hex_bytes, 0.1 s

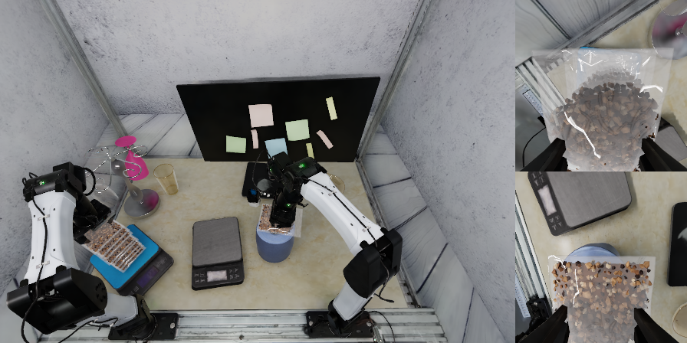R 56 667 394, -25 97 3, 19 2 98, 58. L -486 646 338, -17 98 5, 48 4 88, 59. Camera 882, -1 75 66, 100 1 0

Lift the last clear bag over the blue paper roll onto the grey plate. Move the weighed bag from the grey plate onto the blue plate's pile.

8008008007FE8047F4CC57FC7FD8037FB80080FC93
